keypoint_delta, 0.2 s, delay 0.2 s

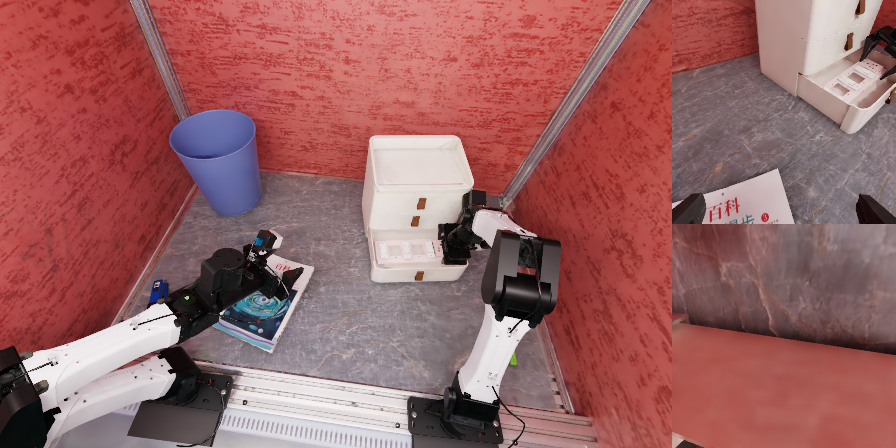R 348 777 526, -9 96 28, 3 28 -96, 70. L -107 636 392, 61 38 69, 76 -5 -65, 87. Camera 821, 2 78 62, 100 -2 0

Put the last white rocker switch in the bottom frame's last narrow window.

R495506498498506484499496516 L500500500503500497497500503
